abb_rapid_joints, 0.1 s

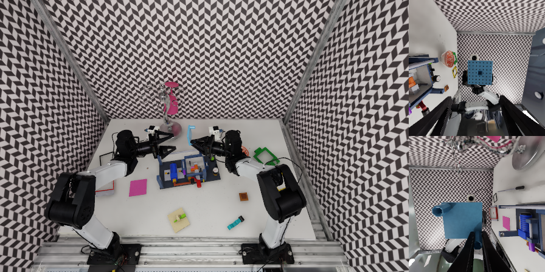R joints 22 102 57 41 -50 85, 392 -10 220, 31 95 -6, 0 -6 -100, 14. L joints -10 96 52 42 64 -89, 386 84 235, 28 -96 -3, 4 -2 100, 80. Camera -107 -60 880, 63 0 -77, 0 -100 -1
T_ROB_R: MoveAbsJ [21.7,102.1,56.7,40.9,-50.2,84.9], vmax, fine, tool0;
T_ROB_R: g_MoveTo 13.8;
T_ROB_L: MoveAbsJ [-10.1,96.4,52.2,41.5,63.6,-88.6], vmax, fine, tool0;
T_ROB_L: g_MoveTo 80.2;

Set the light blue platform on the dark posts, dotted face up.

T_ROB_R: MoveAbsJ [22.4,104.4,55.1,48.2,-54.2,87.7], vmax, fine, tool0;
T_ROB_R: g_MoveTo 0.0;
T_ROB_L: MoveAbsJ [-11.7,98.6,53.6,45.5,63.1,-89.9], vmax, fine, tool0;
T_ROB_L: g_MoveTo 80.9;
